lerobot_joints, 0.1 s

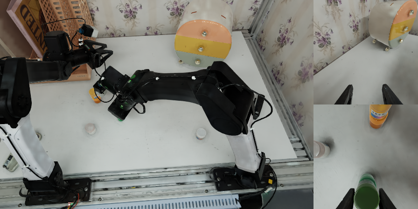R joints 56 120 88 -33 -1 0, 267 112 66, 24 36 -90, 84 -54 0, 35. L joints -3 113 65 25 50 17, 489 149 163, 55 -80 -25, -82 -57 1, 43. Camera -122 -8 718, 53 -3 -85, -7 -100 -1
{"right_j1.pos": 55.9, "right_j2.pos": 119.9, "right_j3.pos": 88.1, "right_j4.pos": -32.9, "right_j5.pos": -0.6, "right_j6.pos": 0.1, "right_grip.pos": 39, "left_j1.pos": -3.4, "left_j2.pos": 113.2, "left_j3.pos": 65.1, "left_j4.pos": 24.9, "left_j5.pos": 50.2, "left_j6.pos": 17.5, "left_grip.pos": 49}

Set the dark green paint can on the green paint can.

{"right_j1.pos": 55.6, "right_j2.pos": 120.1, "right_j3.pos": 87.9, "right_j4.pos": -32.5, "right_j5.pos": -1.1, "right_j6.pos": 0.1, "right_grip.pos": 34, "left_j1.pos": -3.4, "left_j2.pos": 113.2, "left_j3.pos": 65.1, "left_j4.pos": 24.9, "left_j5.pos": 50.2, "left_j6.pos": 17.5, "left_grip.pos": 50}
